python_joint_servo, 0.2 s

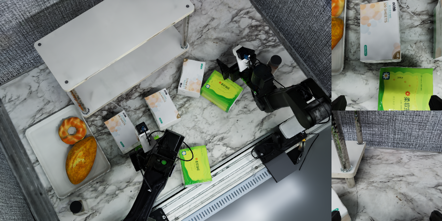R joints -1 88 13 63 -5 -3, 368 -302 127, 98 5 -20, 6 -100 4, 90. L joints -53 72 53 -54 -30 -46, 219 151 149, 55 11 -83, -1 -99 -14, 90. Camera -46 227 1465, 25 -15 -96, -52 -85 0
right.servo_j([-0.026, 1.527, 0.232, 1.099, -0.087, -0.047])
right.gripper.move(0.090)
left.servo_j([-0.933, 1.264, 0.926, -0.943, -0.526, -0.808])
left.gripper.move(0.090)

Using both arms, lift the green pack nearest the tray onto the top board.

left.servo_j([-1.048, 1.351, 0.995, -1.078, -0.496, -0.974])
